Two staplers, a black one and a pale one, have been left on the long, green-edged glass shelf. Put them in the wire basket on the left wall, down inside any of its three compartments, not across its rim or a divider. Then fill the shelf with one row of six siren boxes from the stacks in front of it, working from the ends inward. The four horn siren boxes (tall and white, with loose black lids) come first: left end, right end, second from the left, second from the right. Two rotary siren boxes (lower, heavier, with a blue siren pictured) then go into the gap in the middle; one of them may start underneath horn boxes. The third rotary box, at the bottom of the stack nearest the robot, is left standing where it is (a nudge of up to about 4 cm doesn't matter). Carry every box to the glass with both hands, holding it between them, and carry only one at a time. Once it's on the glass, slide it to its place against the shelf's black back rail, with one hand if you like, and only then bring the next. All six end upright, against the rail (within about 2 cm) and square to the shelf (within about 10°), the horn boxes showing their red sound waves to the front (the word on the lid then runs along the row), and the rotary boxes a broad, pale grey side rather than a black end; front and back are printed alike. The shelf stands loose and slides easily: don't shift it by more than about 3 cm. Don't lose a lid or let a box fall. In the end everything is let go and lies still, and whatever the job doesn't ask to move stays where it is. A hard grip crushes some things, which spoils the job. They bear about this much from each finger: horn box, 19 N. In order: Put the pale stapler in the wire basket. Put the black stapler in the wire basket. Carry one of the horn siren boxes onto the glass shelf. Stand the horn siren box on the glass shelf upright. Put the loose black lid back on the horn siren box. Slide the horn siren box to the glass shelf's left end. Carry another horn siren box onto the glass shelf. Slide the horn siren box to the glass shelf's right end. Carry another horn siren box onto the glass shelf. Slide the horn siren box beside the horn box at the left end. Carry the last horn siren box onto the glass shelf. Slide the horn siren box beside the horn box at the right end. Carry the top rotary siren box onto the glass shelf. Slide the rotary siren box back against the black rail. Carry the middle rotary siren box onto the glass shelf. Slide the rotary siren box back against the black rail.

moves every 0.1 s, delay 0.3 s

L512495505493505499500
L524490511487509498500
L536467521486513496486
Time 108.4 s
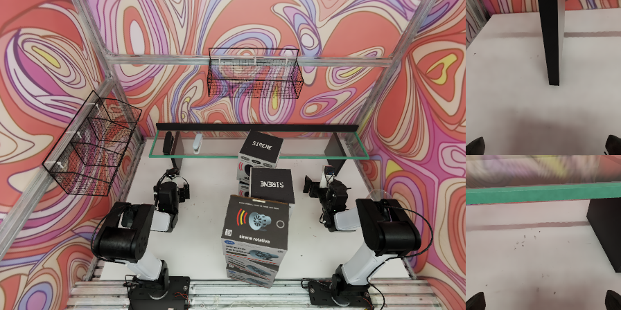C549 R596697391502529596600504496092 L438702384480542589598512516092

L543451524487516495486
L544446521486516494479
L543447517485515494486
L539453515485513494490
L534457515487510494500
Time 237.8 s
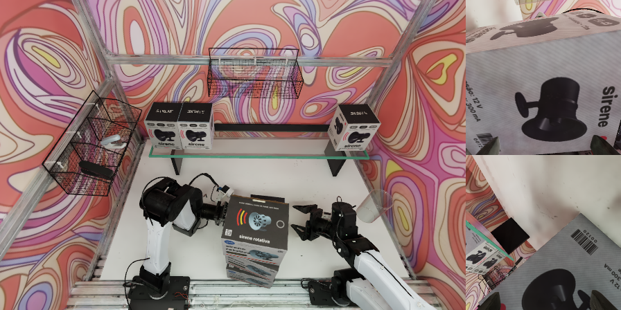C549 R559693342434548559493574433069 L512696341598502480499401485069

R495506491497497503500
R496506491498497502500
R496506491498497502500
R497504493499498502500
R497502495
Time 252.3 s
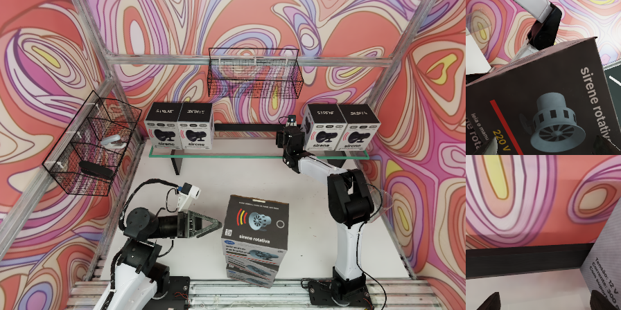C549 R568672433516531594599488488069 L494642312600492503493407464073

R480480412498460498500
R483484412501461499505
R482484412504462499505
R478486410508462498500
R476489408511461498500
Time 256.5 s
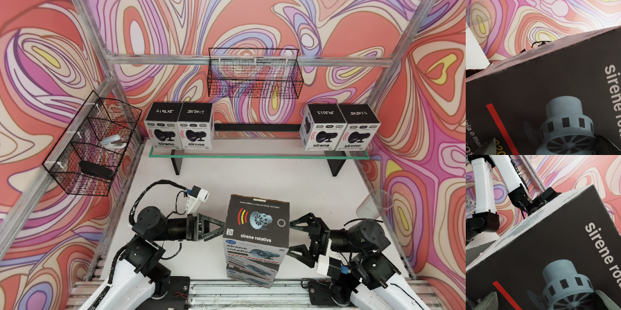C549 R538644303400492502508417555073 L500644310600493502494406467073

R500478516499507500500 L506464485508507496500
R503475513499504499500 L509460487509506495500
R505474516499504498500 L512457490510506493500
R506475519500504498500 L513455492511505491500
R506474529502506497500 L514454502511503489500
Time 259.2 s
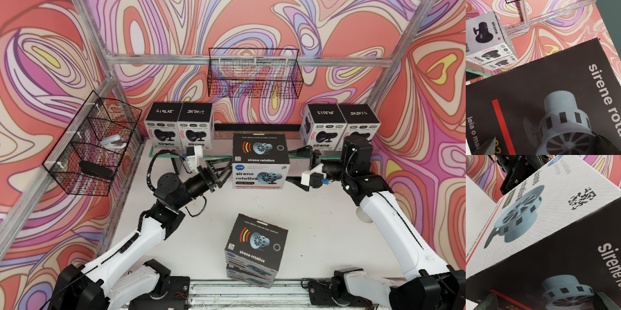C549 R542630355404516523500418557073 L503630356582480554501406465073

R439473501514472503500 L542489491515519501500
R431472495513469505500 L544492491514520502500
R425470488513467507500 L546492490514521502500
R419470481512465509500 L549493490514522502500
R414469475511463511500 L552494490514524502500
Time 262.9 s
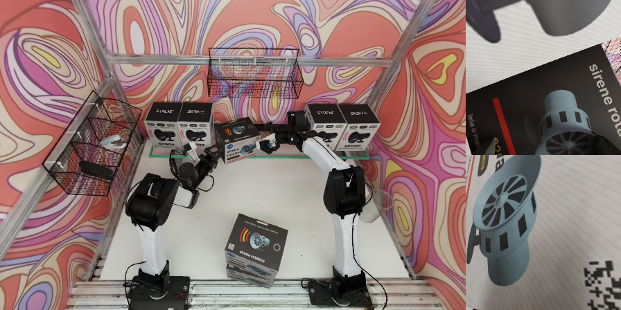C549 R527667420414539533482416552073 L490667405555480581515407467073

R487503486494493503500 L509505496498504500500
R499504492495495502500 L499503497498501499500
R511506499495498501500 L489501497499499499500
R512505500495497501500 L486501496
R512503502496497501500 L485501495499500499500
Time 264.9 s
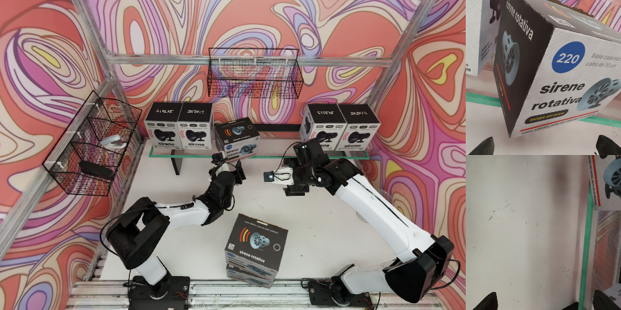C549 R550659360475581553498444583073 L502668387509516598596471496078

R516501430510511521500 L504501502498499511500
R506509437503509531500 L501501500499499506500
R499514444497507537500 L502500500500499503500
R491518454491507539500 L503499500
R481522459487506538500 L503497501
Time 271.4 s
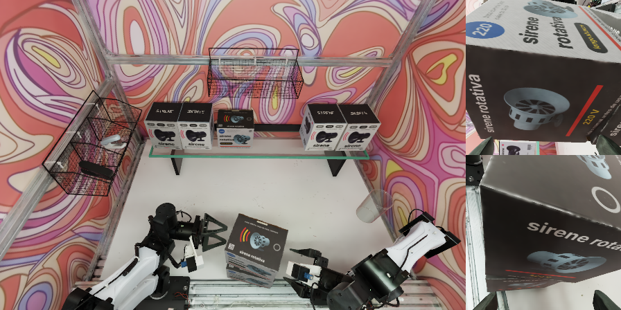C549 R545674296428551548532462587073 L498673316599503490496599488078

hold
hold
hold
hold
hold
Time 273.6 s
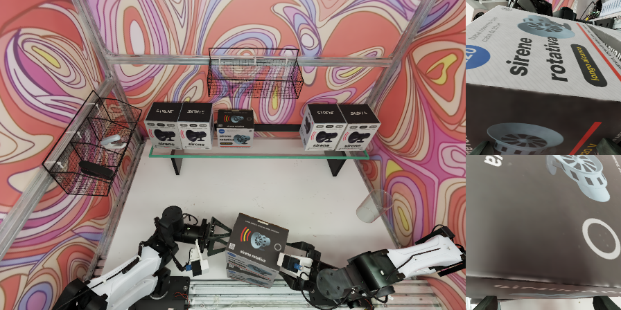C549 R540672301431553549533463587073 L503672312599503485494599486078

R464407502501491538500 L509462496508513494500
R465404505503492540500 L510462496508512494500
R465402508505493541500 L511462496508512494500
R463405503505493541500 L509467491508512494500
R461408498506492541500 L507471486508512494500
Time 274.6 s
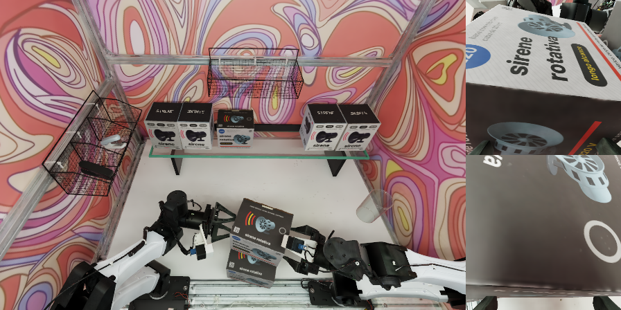C549 R543665309432554549534464587073 L506665321599504485494599485078

R460411495505493541500 L505474482508512494500
R461406499507492542500 L508469487509512494500
R462402503509490542500 L510465491510512494500
R462399503511485541500 L513460496511511493500
R460397500514481540500 L514458498513510493500
R459400501516479538500 L515459499513509493500
R459402501517479536500 L515460500513508493500
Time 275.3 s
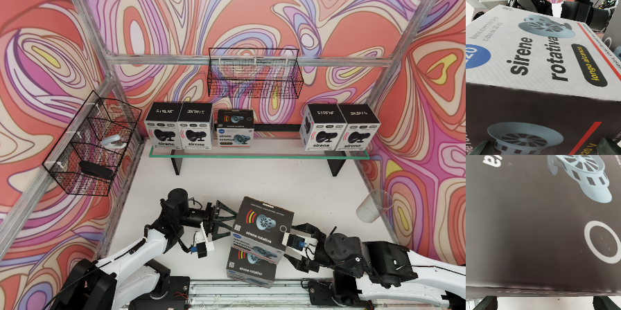C549 R544664310432555549534464587073 L507664322599504485494599484078

R459406502518477534500 L516462501513507493500
R458408503519476532500 L517463501512507493500
R459411504519475530500 L518463502512506493500
R459412503520473529500 L519462502512507493500
R459414504521472528500 L520461501512507493500
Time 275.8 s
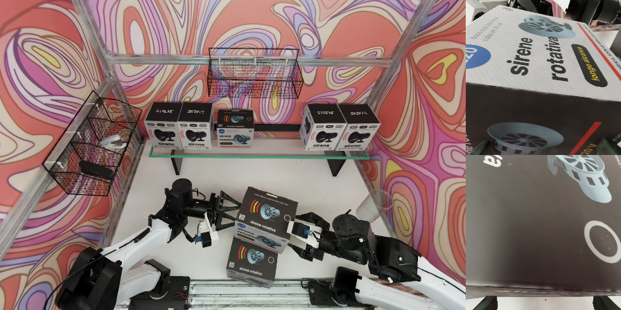C549 R547660316431554549533463587073 L510660328599504486494599485078

R459416504521470527500 L521461500512508493500
R459418504521469526500 L522462499512508493500
R460420504521468525500 L523462498512508493500
R460422503521467525500 L524461497512509492500
R460424503521466525500 L525461495512509492500
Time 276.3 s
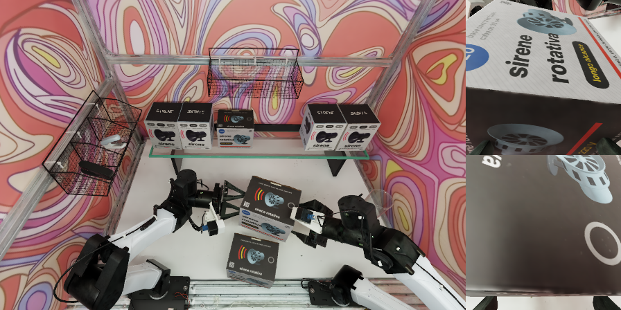C549 R550657324433555550534463587073 L513657337599505491494599485078

R460425502521466524500 L526460494513509492500
R459425502521465524500 L528459493513509492500
R459426502521465524500 L529459492514510492500
R459428502520465524500 L531460490513510492500
R457430501520465524500 L533461488513511493500
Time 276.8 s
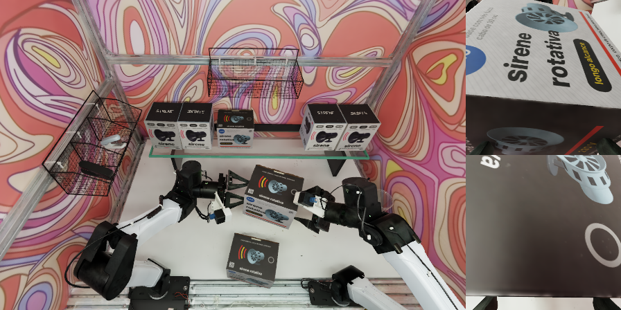C549 R554654334434557548533464587073 L516654346600506497494599484078

R456431500519464524500 L534461485513511493500
R455431501519464524500 L537460485513511493500
R454432503519463524500 L540460485513511492500
R453433512518463524500 L547459490514509492500
R452433519517462524500 L552457493514508492500
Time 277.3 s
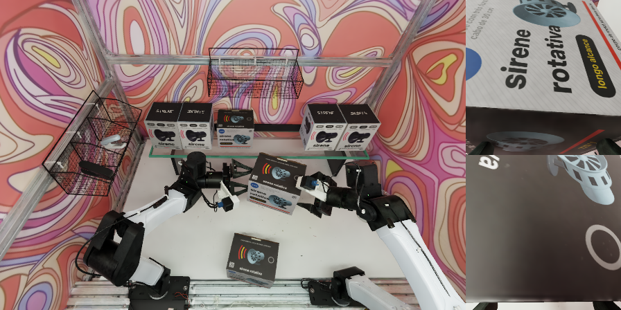C549 R557651344435559549533464587073 L520651356600507506494599485078

R454439532517467519500 L557455495514506492500
R455446541517471515500 L560454493515506491500
R451451541517472515500 L564454488516507491500
R447454542516473514500 L568454485516508490500
R441457543516473514500 L573456482516510490500
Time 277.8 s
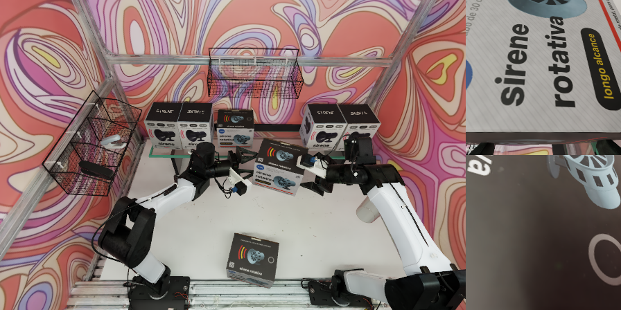C549 R563651363440565546531466589073 L525650373596510526494599485078

R436460543515472515500 L578456479516511489500
R431462542515471517500 L583457474516514489500
R426463540515470518500 L588457470516518488500
R421462534516470521500 L591457462516524488500
R417461528516469523500 L594456454515528488500
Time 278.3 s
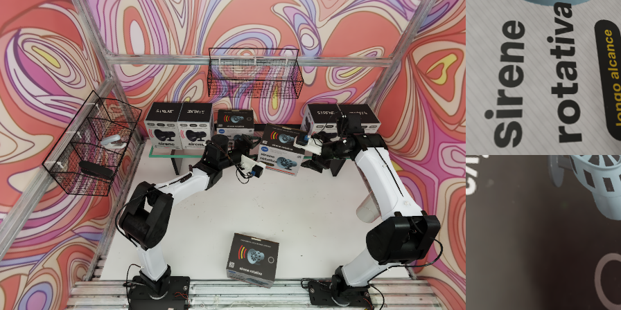C549 R569654385450574545529465589073 L529653395583513554494599485078

R415457518516469525500 L592453445515533488500
R413453512517468526500 L592450439516536487500
R411450502517468527500 L589447429516538487500
R408448495517468527500 L587445422516539487500
R406447490517468527500 L585444417516540487500
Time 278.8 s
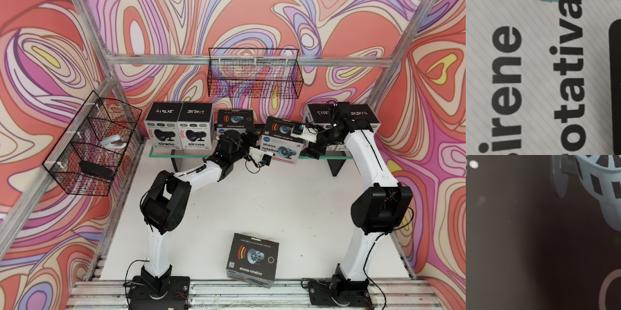C549 R573660403456578544528466590073 L533659412572516568493599485078

R406446490517468527500 L585443417516540487500
R406446490517468527500 L585443417516540487500
R406446490517468527500 L585443417516540487500
R406446490517468527500 L585443417516540487500
R406446490517468527500 L585443417516540487500
R402450491519467527500 L581452420516540487500
R399453493521467527500 L577460423517540486500
R399459494521467527500 L578469425516540487500
R400460494522467527500 L578475426516540487500
R401463490518469526500 L579487425510540490500
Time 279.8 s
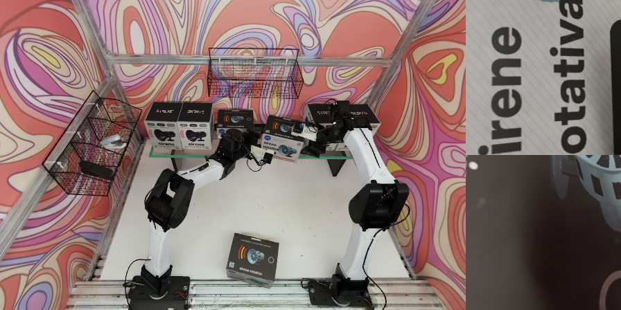C549 R574661405456579544528465590073 L534660414571516569493599485078

R403470486513470525500 L579501423504540493500
R423477485508476520500 L561502440502531495500
R443485486504481515500 L542502458500521496500
R462490486501487511500 L525501473500513498500
R480495486498492506500 L508500488500504499500
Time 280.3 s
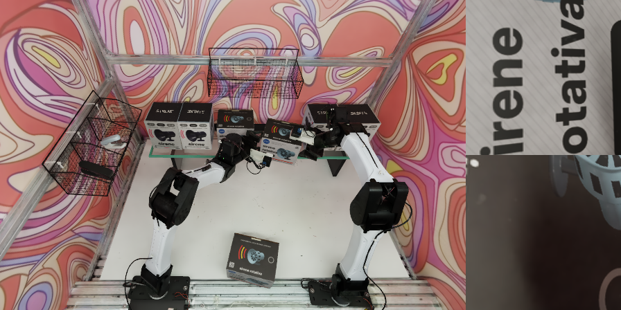C549 R573666407456577546527463589073 L534666416571514569494599486078

R491494483497494505500 L497499490499501499500
R502494479496495503500 L487499492499498500500
R505489477496496504500 L484496490
R507484476497497504500 L481494491
R515483473500513502500 L474485484501498499500
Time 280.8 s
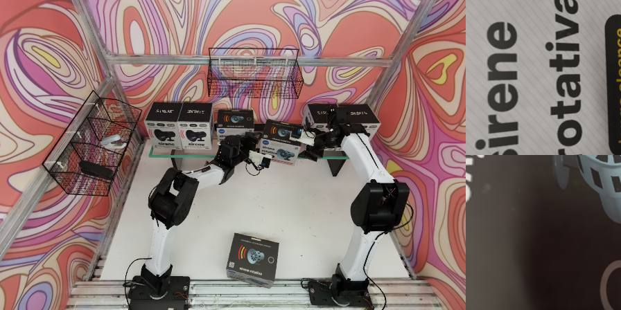C549 R573667405456578545526463589073 L532667414570514570495599486078

R519484469501528500500 L464476478503497500500
R515485463506538498500 L460473464503498499500
R511482469512543497500 L461471454504499497500
R496486475519542500505 L468475451504501496507
R489489480524541504505 L473480455504501496507
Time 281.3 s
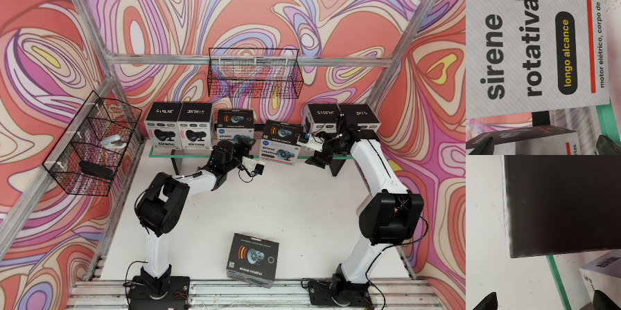C549 R580665394463580547537466586073 L524668406569519570492598481078

R483491490528539512500 L478482467504500496500
R479488498531537518500 L482484474504500496500
R472486510532534526500 L489484487505500496500
R467486516532531531500 L494485496504499496500
R466487523530528536500 L497486502504499496500
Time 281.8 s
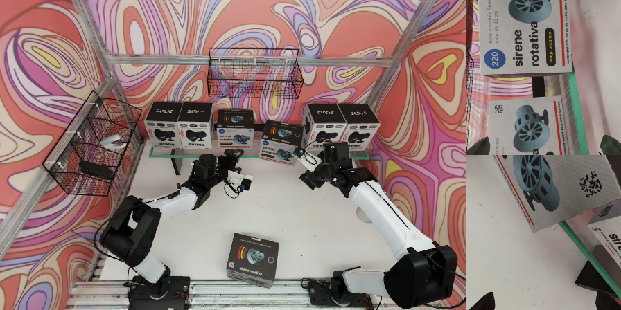C549 R575666377490570571568452556077 L512665386569519569492598481084

R465489527528525539500 L497486503504499496500
R469493531524523540500 L497486503504499496500
R472496530520520539500 L497486503504499496500
R479495525517516533500 L498487502504499496500
R483494520514512527500 L499489501503500497500
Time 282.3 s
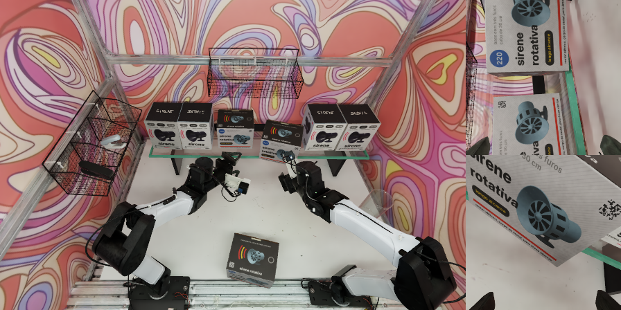C549 R560670381497546589592466520077 L510664384570519569492598482084

R489492512511508519500 L500492500
R493492506508505513500 L500495500
R495491503506503508500 L500498500
R496494501504502505500
R495497501503501504500
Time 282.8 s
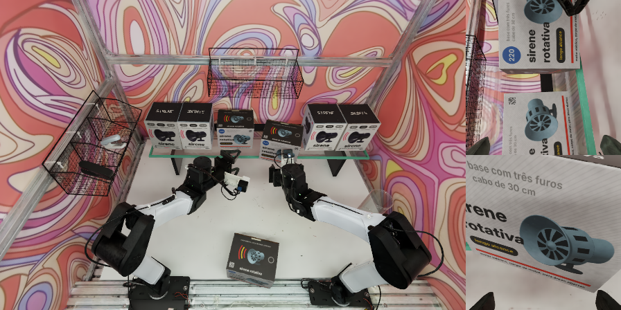C549 R554672388500534594600493502077 L509661384570514570495599485084

R495497500503501503500
R496498501502500502500
R498501500
hold
R500502500
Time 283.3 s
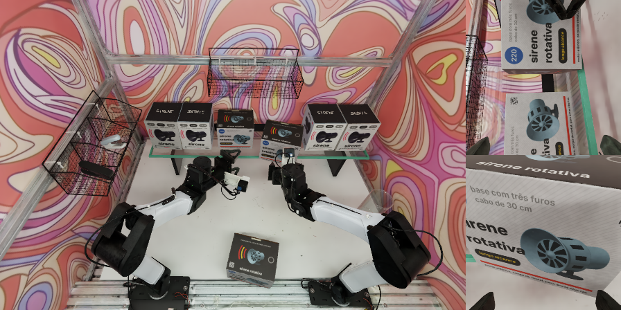C549 R553670389501530595600498500077 L509661384570514570496599485084

R500502500
hold
hold
hold
R501496509501500501500
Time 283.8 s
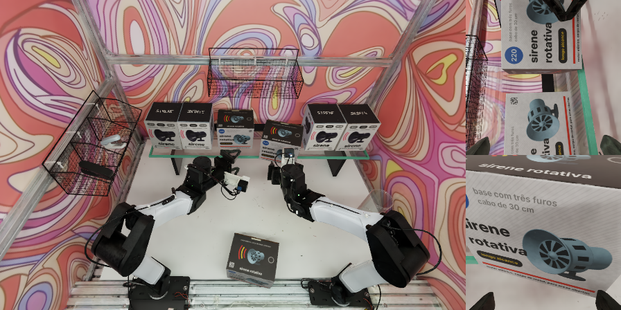C549 R553670389500529596600499500077 L509661384570514570496599485084

R501491518503499502500
R501491532503499502500
R502487544503498502500
R502486554503498502500
R501487559503497501500
R500488555503497501500
R500489549502497500500
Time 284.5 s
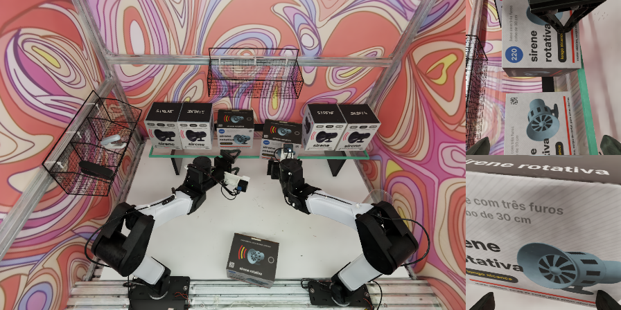C549 R554672398503530595600499498077 L509661384570514570496599485084

R501489534502498500500
R501489522
R500493505
R499495497500498499500
R503496477499499499500
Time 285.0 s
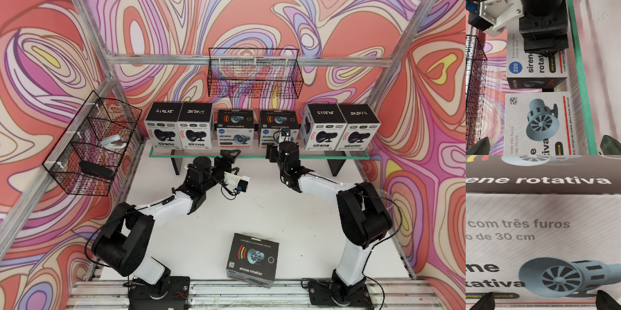C549 R554671416502529596600500497078 L509661384570514570495599485084

R505496458497498498500
R512481437499498499508
R514459429504498501508
R512460451505499502500
R509474476504501501500
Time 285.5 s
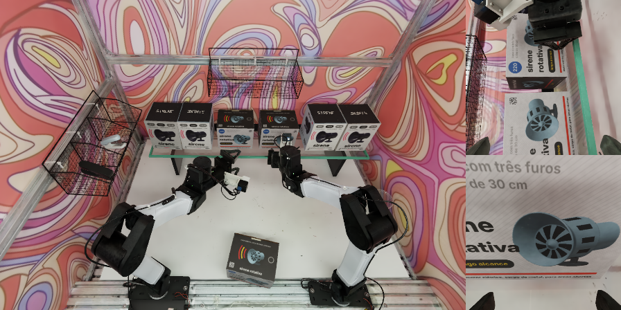C549 R556675409502534594600498499079 L509661384570514570495599485084

R504495495
R502508498497501498500
R501507498497500499500
R500505498
R500504499
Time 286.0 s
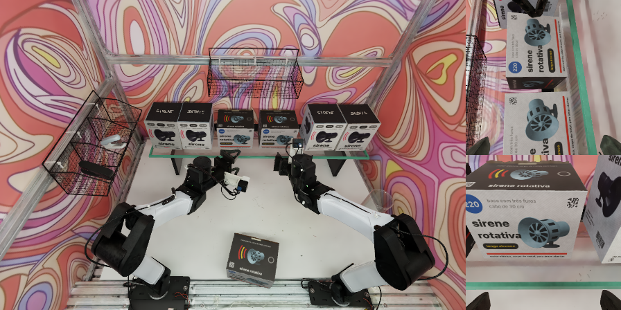C549 R559663394500527596600500500085 L509661384570514570495599485084

R500502499
hold
hold
hold
hold
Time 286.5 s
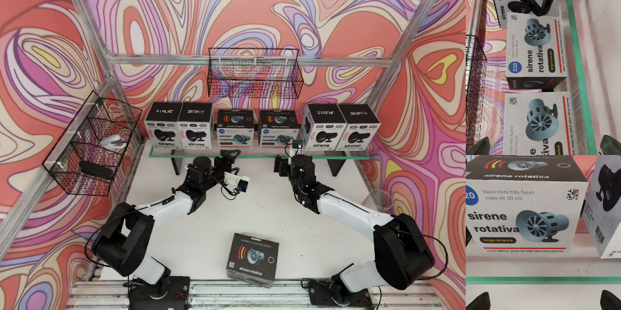C549 R560664394501530595600499499085 L509661384570514570495599485084

hold
hold
hold
hold
hold
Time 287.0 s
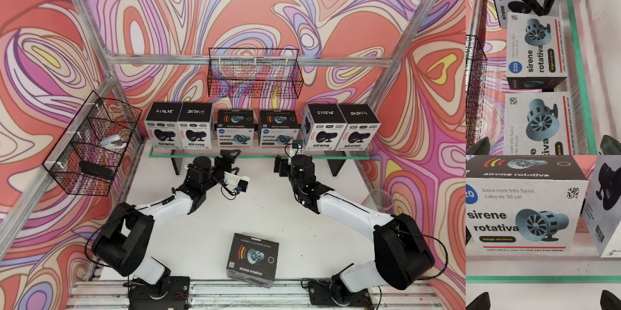C549 R560665394501530595600499499085 L509661384570514570495599485084

hold
hold
hold
hold
hold
